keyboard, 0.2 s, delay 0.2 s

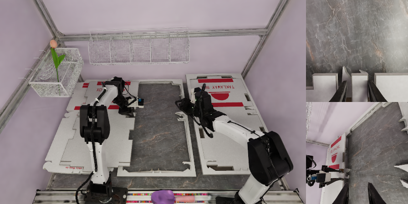R 117 710 525, -57 48 67, 64 77 -1, 30. L -152 803 537, 37 93 -1, -3 0 -100, 36. Camera 876, -3 79 61, 100 3 0

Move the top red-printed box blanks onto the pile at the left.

R> x1 L> f1 x5
